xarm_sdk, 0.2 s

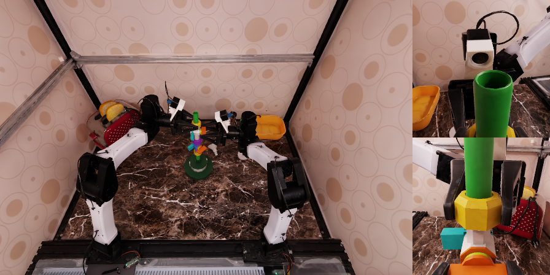R 395 -53 289, 4 100 2, 100 -4 1, 45. L 397 -19 335, -15 -99 0, -99 15 0, 35. Camera -131 -52 878, 64 -1 -77, -1 -100 1
right.set_servo_cartesian([395.4, -53.2, 288.7, 32.9, -88.9, -125.2])
right.set_gripper_position(435)
left.set_servo_cartesian([396.9, -18.8, 334.6, -128.7, -89.7, -150.0])
left.set_gripper_position(339)

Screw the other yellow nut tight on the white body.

right.set_gripper_position(328)
left.set_gripper_position(234)
